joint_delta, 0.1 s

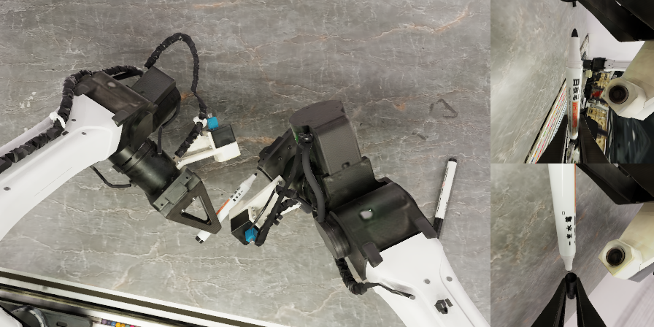R joints 36 101 73 -32 -12 -111, 331 -15 121, 27 47 -84, 42 73 54, 13. L joints -22 114 73 -69 65 21, 223 51 122, -48 -79 -37, -17 -33 93, 13. Camera 233 9 748, 13 2 -99, 20 -98 1

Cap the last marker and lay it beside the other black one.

R505493497503502508487 L507495496500496502487
